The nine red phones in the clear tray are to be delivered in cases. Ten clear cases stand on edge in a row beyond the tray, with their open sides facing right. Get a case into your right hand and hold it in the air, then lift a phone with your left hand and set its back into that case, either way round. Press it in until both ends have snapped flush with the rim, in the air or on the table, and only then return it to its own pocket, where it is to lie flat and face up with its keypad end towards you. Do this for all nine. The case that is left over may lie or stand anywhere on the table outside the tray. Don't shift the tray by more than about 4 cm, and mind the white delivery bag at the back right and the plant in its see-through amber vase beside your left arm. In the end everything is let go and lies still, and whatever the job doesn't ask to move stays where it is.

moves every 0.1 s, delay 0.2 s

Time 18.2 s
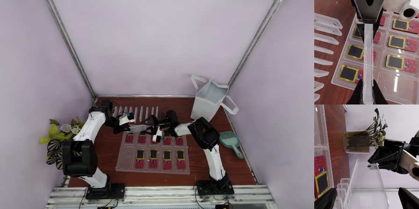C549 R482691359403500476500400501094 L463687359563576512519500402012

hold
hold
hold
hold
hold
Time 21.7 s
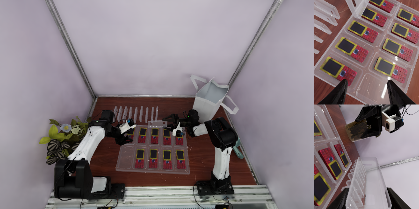C549 R516691367400502493496406535054 L466693347561576522543491410062

R510481505470502499490 L510508491499471495500
R510479506470502499490 L508508492499470495500
R510478507471502499490 L508507492499470495500
R510477507471502499490 L507507492499469495500
R510476507471502499490 L506507492499468495500
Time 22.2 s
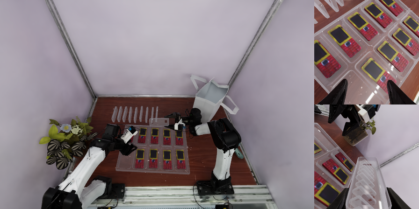C549 R518686368400502495495423564054 L470698337555576535567485427062

R510475507471502499490 L505508493498467495500
R510476507471502499490 L504507493499466495500
R510476507471502500490 L503507494499465495500
R510477506471502500490 L502508494500464494500
R510476506471502500490 L500509496500463494500
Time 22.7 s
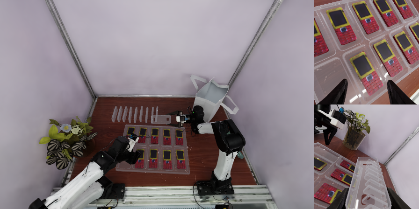C549 R521680369400502496496449586054 L475703326545577545584480450062

R510475506473502500490 L497513502501463494500
R510475505476502500490 L495514509501465494500
R508478504480502500490 L493514512502470495500
R507481504483502500490 L496510513503479497500
R506482504487501501490 L499505511503487499500
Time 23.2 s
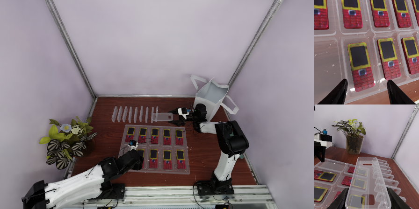C549 R523675370400503498498480598054 L477709320530579553595477481062

R506483504490501501490 L501505509503492501500
R507482504492501501490 L502504508502495503500
R506481504494501501490 L504504508502497503500
R506480504494501501490 L505502508502497503500
R506480503496501501490 L506498509504498501500
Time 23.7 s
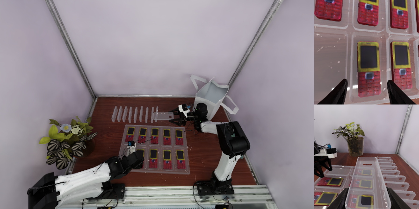C549 R524673370400503499499497600054 L474714321519582553598481495062

R505482503 L507493509505498499500
R505484503 L507491509506498498500
R504485503 L506491509506498498500
R504485503 L506492508506499498500
R504485503 L506492508506499498500
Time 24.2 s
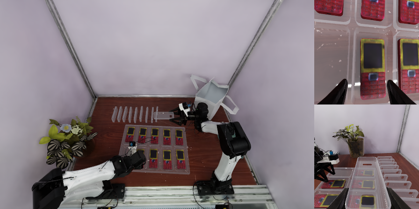C549 R524672370400503499499503600054 L474717321515585551599485496062

R504487502 L505493507505499498500
R502492501 L504495505503499499500
R501498500 L502497503
hold
hold
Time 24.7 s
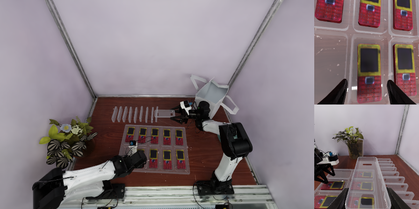C549 R525668371400502500500501600054 L475715323515582555599484497062

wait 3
L501504499
L503506499498500502500
L505508499498500503500
L506508500498500503500
L507506501
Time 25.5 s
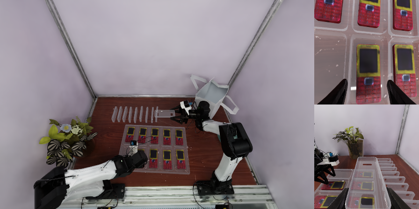C549 R526668371400502499499502600054 L476716323514583555599485497062

L506504501499499501500
L504502501
L502500501
hold
hold
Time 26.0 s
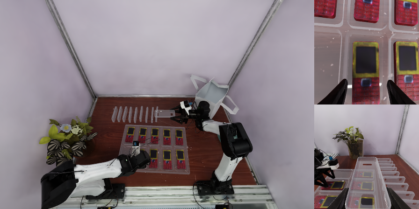C549 R526668371400502499499502600054 L478718323512584553599488497062

hold
L499506501499500503500
L499511501497500506500
L499515500496500509500
L500516501495500509500
L500513501496500507500
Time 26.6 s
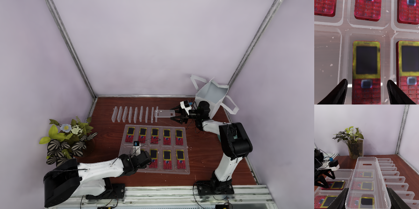C549 R526668371400502499499502600054 L478720323508586551600492498062

L499510500497500505500
L498507500498500504500
L498507500498500504500
L498506500498500504490
L498505499498500503490
